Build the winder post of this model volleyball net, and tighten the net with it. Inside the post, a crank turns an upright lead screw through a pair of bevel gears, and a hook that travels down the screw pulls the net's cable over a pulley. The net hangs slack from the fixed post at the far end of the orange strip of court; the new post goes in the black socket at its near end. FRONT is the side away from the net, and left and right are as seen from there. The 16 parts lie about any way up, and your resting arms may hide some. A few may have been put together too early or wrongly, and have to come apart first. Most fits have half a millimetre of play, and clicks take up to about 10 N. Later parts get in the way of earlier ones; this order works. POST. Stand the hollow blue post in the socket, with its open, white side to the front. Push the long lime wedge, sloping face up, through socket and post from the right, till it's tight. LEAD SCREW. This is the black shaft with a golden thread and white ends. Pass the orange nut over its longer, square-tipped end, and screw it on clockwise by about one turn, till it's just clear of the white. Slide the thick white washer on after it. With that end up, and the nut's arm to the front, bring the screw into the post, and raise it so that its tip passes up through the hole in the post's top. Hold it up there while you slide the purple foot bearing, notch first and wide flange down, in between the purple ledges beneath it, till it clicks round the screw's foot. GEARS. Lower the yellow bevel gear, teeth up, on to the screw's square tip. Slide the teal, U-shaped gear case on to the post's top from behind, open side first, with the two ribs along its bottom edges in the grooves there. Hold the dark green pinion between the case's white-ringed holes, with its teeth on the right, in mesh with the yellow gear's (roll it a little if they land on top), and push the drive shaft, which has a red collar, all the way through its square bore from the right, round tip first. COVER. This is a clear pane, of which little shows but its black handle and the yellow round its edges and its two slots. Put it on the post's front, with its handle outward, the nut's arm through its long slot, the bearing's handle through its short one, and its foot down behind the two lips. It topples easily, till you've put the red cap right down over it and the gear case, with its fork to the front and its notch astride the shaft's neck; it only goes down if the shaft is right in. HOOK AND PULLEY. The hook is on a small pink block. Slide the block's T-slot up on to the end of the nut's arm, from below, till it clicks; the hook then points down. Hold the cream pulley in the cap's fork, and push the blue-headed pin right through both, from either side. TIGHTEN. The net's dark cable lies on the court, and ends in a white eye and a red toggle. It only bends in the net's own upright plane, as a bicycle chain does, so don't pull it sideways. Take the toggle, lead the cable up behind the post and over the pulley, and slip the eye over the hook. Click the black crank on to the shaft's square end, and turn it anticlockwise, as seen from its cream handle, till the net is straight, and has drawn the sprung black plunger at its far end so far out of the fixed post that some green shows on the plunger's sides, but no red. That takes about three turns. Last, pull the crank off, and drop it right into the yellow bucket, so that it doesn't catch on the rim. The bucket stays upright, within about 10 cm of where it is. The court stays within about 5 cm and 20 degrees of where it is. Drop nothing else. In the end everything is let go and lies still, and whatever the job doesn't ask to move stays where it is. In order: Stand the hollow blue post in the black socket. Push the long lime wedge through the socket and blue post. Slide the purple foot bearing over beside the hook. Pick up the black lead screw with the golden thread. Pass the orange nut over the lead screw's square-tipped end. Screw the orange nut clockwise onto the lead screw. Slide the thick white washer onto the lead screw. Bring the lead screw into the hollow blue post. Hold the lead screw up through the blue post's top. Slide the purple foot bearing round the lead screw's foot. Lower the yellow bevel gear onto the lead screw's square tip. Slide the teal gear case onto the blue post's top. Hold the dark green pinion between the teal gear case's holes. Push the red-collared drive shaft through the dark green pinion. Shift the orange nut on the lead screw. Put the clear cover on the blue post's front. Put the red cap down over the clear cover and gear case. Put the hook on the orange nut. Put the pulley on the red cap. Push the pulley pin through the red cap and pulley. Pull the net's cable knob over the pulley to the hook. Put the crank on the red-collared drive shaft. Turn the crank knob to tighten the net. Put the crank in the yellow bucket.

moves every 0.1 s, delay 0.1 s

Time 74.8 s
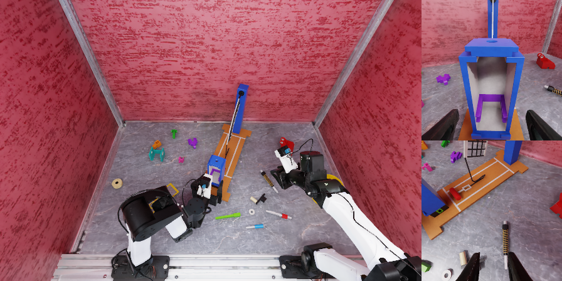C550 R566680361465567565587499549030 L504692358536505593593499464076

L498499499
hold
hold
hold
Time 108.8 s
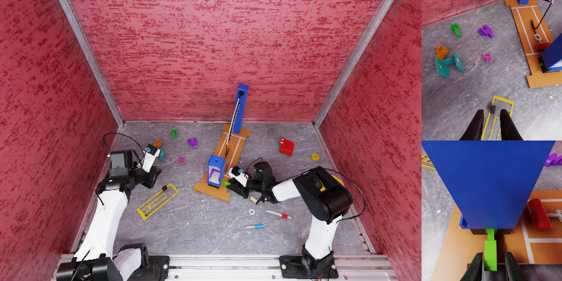C550 R522715364419550531536500593023 L448678360537566565588499452018

R516491489
R515493489
R515494489
R514495489
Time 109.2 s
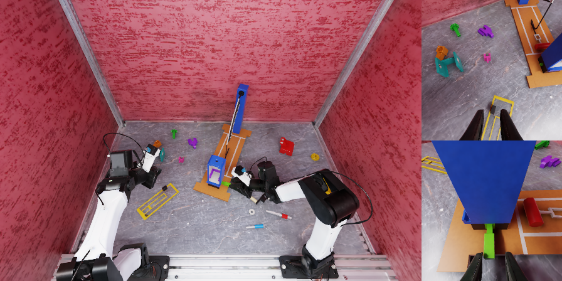C550 R525713364419550531536500593023 L448679360537566565588499452018

R511496489
R509497489
R508497490
R508497491
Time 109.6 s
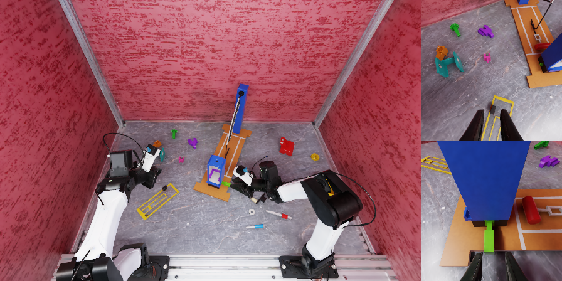C550 R526713363419550531536500593023 L448679360537566565588499452018

R507497491
R507497492
R506497493
R503499496
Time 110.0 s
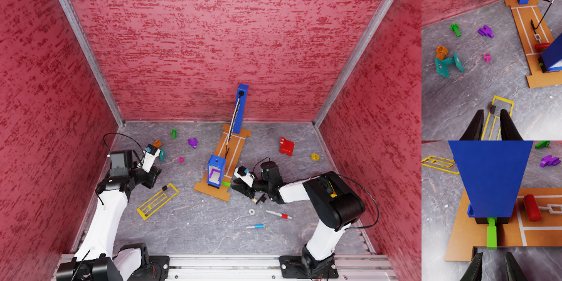C550 R527712362419550530535500594023 L448679360537566565588499452018

R502501497
R500501498
hold
hold
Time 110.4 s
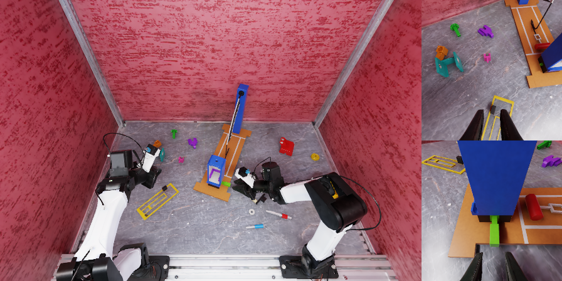C550 R528712361419550529534500594023 L448679360537566565588499452018

hold
hold
R500500501500501500486
R500500501500500500486
R500500501500500500492
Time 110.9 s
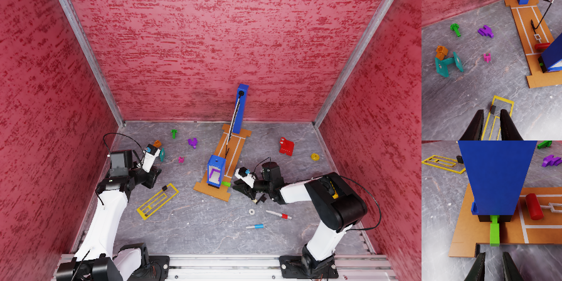C550 R528712361419550529534500594014 L448679360537566565588499452018

hold
hold
hold
R497504501500500500491
R495508501500500500491
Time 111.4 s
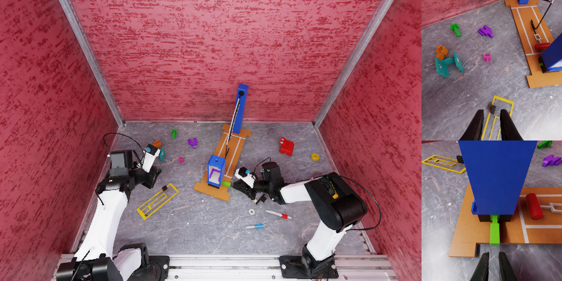C550 R528712361419550529534500594005 L448679360537566565588499452018

R494512502
R494517504
R491515504
R489510505
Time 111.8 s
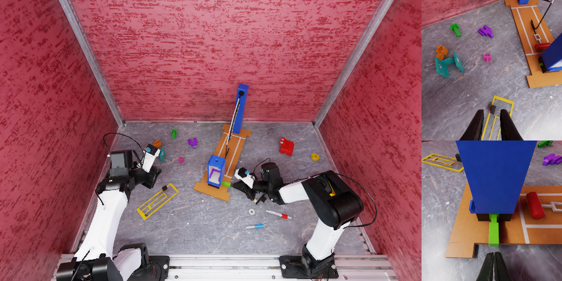C550 R527714361419550529534500594000 L448679360537566565588499452018

R488504507
R488502509
R490502509
R490503508
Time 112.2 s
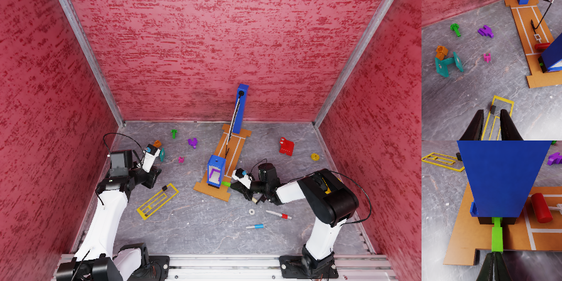C550 R524715361418550528533500594000 L448679360537566565588499452018

R489504508
R489503508
R489502508
R489500507
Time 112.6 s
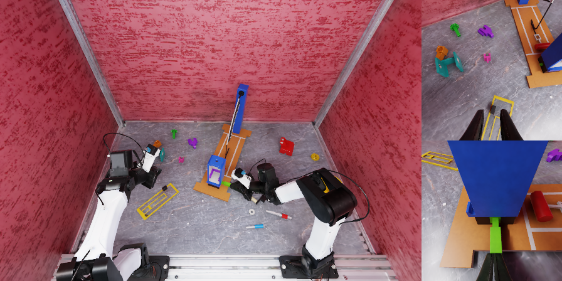C550 R524716362419552529535501594000 L448679360537566565588499452018

R489499507
R489499507
R489499507
R489498506503499501500
R489495506504498502500
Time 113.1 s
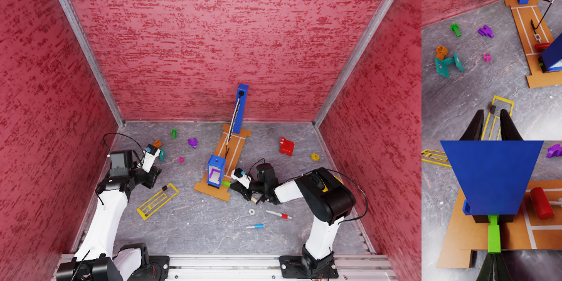C550 R524717362420553529535502593000 L448679360537566565588499452018

R489494505504498502500
R489494505504498502500
R489494505504498502500
R489494505504498502500
R489494505504498502500
R489494505504498502500
R498494503504498502500 L508505512498495500518
R507493500504498502500 L516510523497491500518
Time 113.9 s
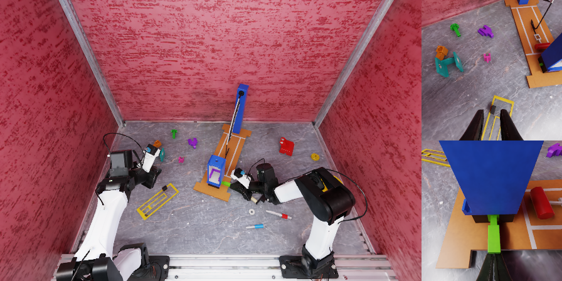C550 R524718362420553529536502593000 L448679360536567565588498453026

R508494499503498502500 L514509525497490500511
R518489497502500501500 L510506532498485501500
R528485495500502499500 L508502538499481501500
R535483493498504497500 L511501544499479502500
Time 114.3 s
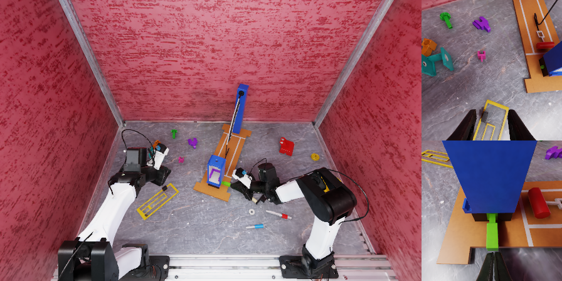C550 R527716362420552530536501593000 L455685365533572561590495457036

R532488496494506493540 L513501547500478501500
R528498496490508490540 L511500548500476501500
R526505497487509489527 L511500547500476501500
R527505503487512487500 L512501546500476501500
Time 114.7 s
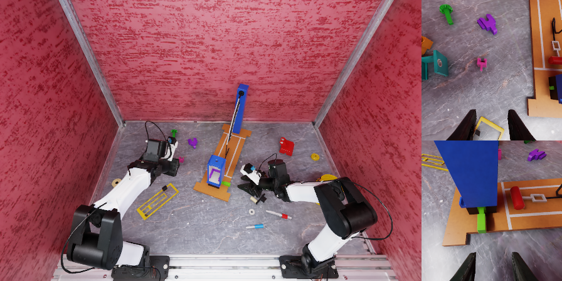C550 R535710363424555534542502591039 L463691376523577559596494471036

R529502506488513487500 L512502545500477501500
R528500507489514487500 L512504543499477501500
R529500506488514487500 L512506542498477501500
R530501506487515487500 L512508540497477502500
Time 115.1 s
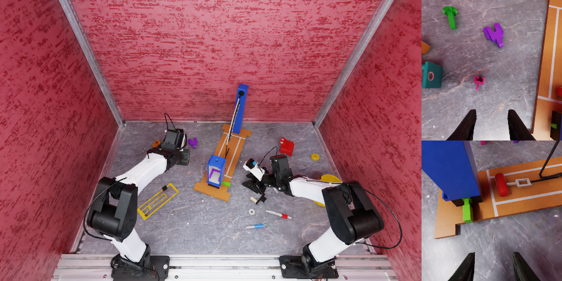C550 R541708366434566536551504586041 L470694390512580559599494488036

R530500505487515487500 L512510536495478502500
R530500504487516487500 L511512534494478502500
R531499503487516487500 L511514532493478503500
R531498504488516487500 L510516530493479503500
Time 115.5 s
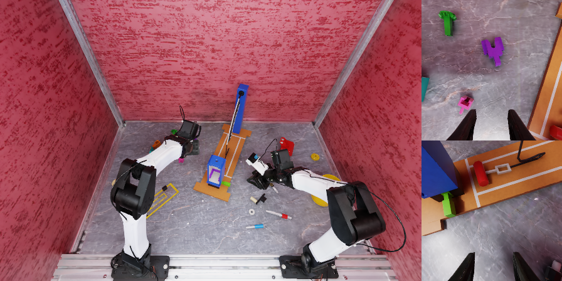C550 R548707370448577537563506577041 L478698405501583556599493508036

R532498504488516487500 L507522528493480504500
R533499504487516487500 L503527525493482504500
R531501502486515487500 L499527521493484505500
R534503502484517486500 L492526515495488505500
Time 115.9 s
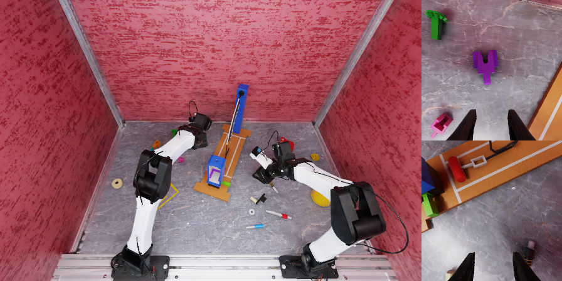C550 R555702374461584538574503568041 L484705416494586551597494522036

R537506501482519484500 L487524510497491505500
R531509497484515487500 L486516504498494505500
R529515497486514488500 L489508504499495504500
R526520497486513489500 L491502504500496504500
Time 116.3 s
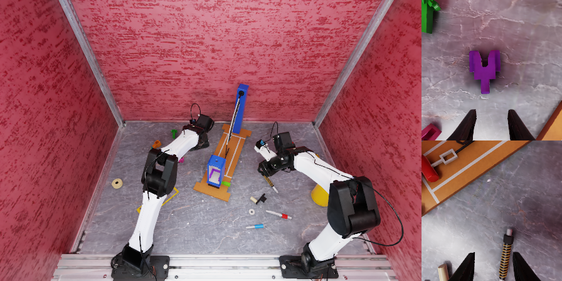C550 R562701377475591534582501557041 L484711417491587548597496526036

R524521500487512489500 L491500504501496503500
R520517501490510491500 L490501502501496504500
R515515498493507493500 L490502502500496504500
R511514497495505495500 L491502501500497503500
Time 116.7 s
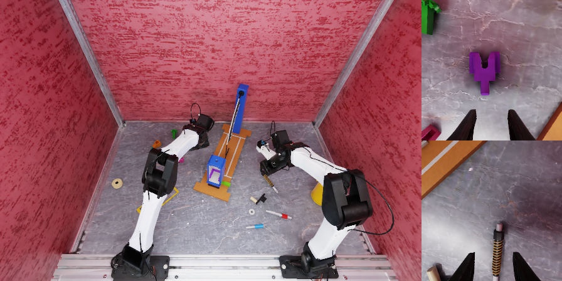C550 R565705379484594529586499551041 L483710418490587548596496527036

R508515497495504497500 L493503501500498502500
R506516497495503497500 L495502500
R505517497496502498500 L497501500
R504516498497502498500 L499502499
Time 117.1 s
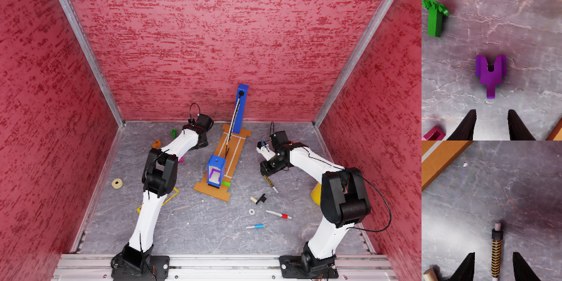C550 R566707379485595527587499549041 L481710419487586549596498529036

R505514498497502498500 L501502499
R505513496497502498500 L501502499
R506513495496502497500 L501502499
R506513495496502497500 L501502499
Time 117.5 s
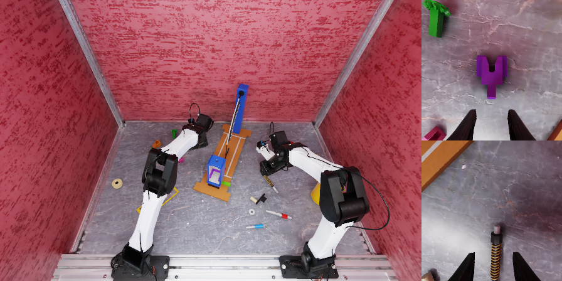C550 R565708380485595528587499549041 L481710419487586549596498529036

R507513494496502497500 L501502499
R507512494496502498500 L501502499
R506510494496502498500
R504507496497501499500
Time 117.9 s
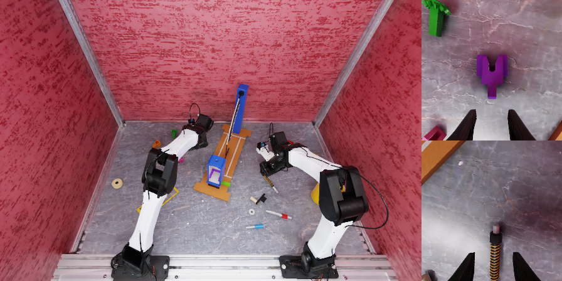C550 R566710379487596526587499548041 L481711418487587548596498529036

R502504497
R501502497
R501501498
hold
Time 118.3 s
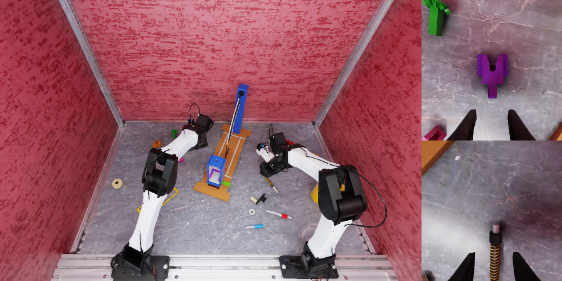C550 R566711379488596525588499548041 L481711418487587548596498529036

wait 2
L500507503
L499512506501499500500
L498516507
L497516508
L496513507
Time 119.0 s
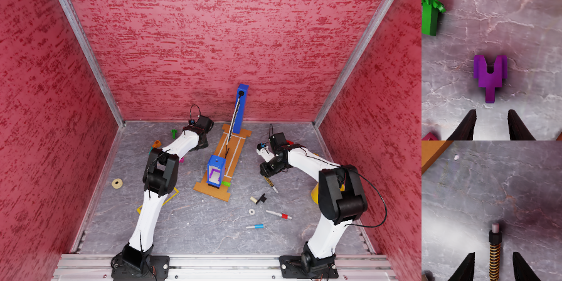C550 R567711379488596525588499548041 L482714419487586549596498529036

L495508508
L496505509
L496502509
L497502509
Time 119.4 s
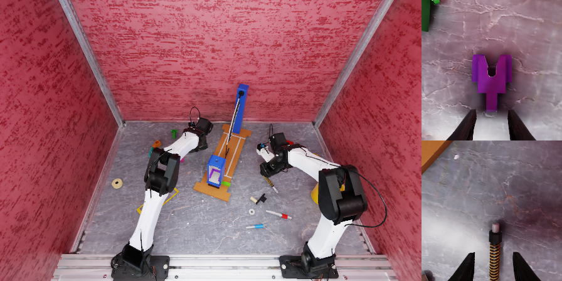C550 R567711379488596525588499548041 L481718420486587548595499530036

L498502510
L499498510
L499495509
L499493507
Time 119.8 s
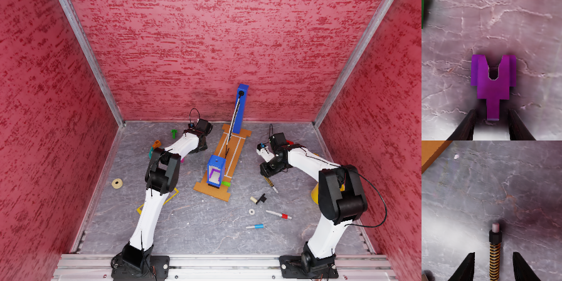C550 R567711378488596525588499548041 L480721421486587547595499530036

L499493507
L499493507
L499494506
L499494505
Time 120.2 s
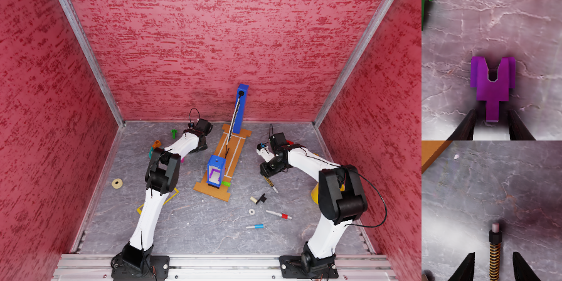C550 R567711378488596525588499548041 L480720422486587548595499531036

L500497503
L501498502
L501499501
hold
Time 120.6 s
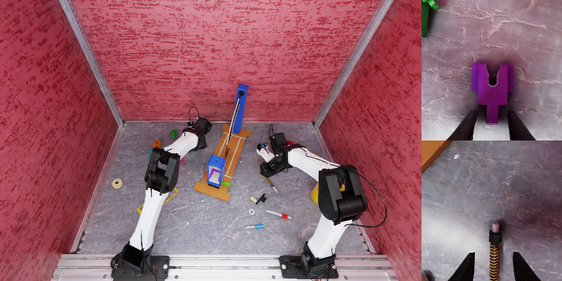C550 R567711378488596525588499548041 L480719423486586549595498531036

hold
hold
L500501499500500500464
L500500499500500500464
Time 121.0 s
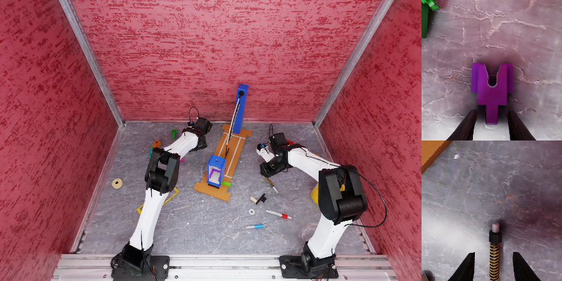C550 R567711378488596525588499548041 L480719423486586549595498530017

L501500499500500500483
L501501499500500500488
L500501499500500500488
L500501499500500500488
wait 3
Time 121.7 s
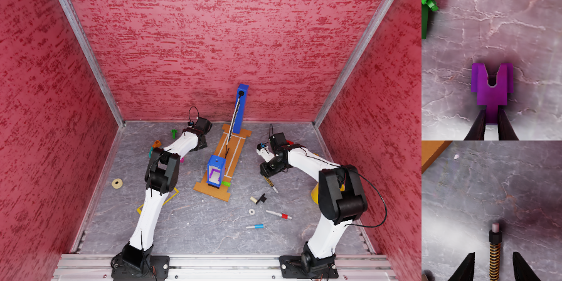C550 R567711378488596525588499548041 L480719423486586549595498530012

hold
hold
L500501498
L500501498
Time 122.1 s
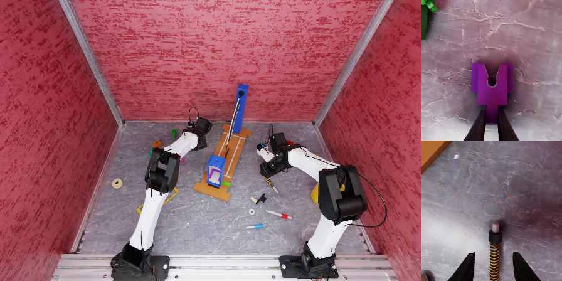C550 R567711378488596525588499548041 L480719423486586550595497530012

L500501498
L500501498
L500501498
L500500498
L500501498
L500500498
L499492498
L499485498
L499474490498505500490
L500463483498510501490
L504463473498517501490
L508465470500522500490
L510469472503525499490
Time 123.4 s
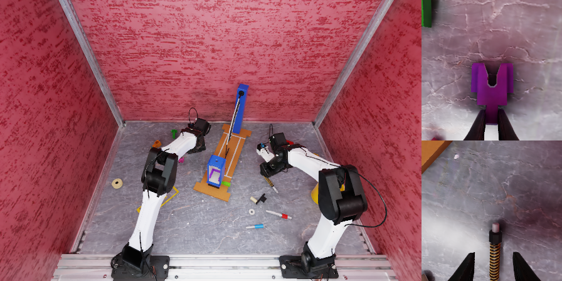C550 R567711378488596525588499548041 L478717415488589544598502522012

L512472478505527498490
L512474482506527497490
L512473485507527496490
L513472485507528496490
